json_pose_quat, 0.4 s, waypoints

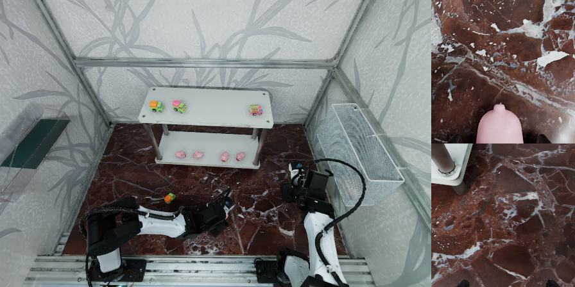R 278 -345 139, 69 6 -72, 8 -100 0, 53. L 193 -79 15, 42 -48 -77, -77 -63 -3, 53. Camera -110 -52 894, 62 0 -78, 1 -100 0
{"right": {"position": [0.278, -0.345, 0.139], "rotation": [0.017, -0.927, -0.037, -0.372], "gripper": 0.053}, "left": {"position": [0.193, -0.079, 0.015], "rotation": [0.133, 0.848, -0.406, 0.314], "gripper": 0.053}}

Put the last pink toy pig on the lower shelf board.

{"left": {"position": [0.197, -0.086, 0.023], "rotation": [0.145, 0.848, -0.402, 0.315], "gripper": 0.037}}
